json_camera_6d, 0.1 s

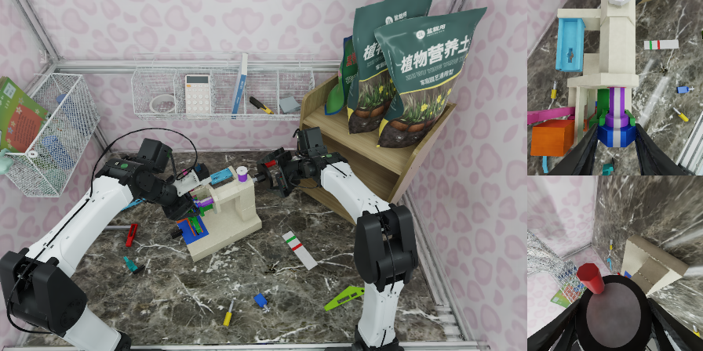R 6 -1 892, -75 13 65, 33 92 21, 84. L -193 83 815, 43 37 82, 51 65 -56, 44. Camera 879, -1 -64 -77
{"right": {"position": [0.006, -0.001, 0.892], "rotation": [0.567, -0.371, 0.735, 0.334, 0.920, 0.206], "gripper": 0.084}, "left": {"position": [-0.193, 0.083, 0.815], "rotation": [0.740, -0.666, -0.094, 0.515, 0.650, -0.559], "gripper": 0.044}}

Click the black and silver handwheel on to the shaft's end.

{"right": {"position": [-0.010, 0.006, 0.886], "rotation": [0.529, -0.373, 0.763, 0.334, 0.917, 0.217], "gripper": 0.043}, "left": {"position": [-0.188, 0.078, 0.815], "rotation": [0.738, -0.666, -0.112, 0.507, 0.656, -0.558], "gripper": 0.000}}
